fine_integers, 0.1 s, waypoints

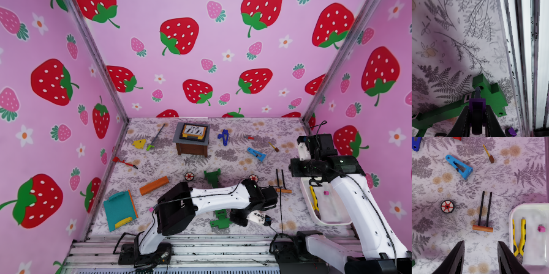R 261 -296 221, 50 0 -87, 0 -100 0, 41. L 123 -59 74, 6 11 -99, -94 35 -2, 18. Camera -122 61 885, 64 0 -77, -1 -100 -1
26058,-29602,22087,-30329,9,-8067,4128,12328,-5864,7389,-17265,24862,873,1751

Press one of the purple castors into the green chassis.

26132,-29574,22058,-30319,-74,-7943,4230,12315,-5096,7367,-17115,24722,1218,0
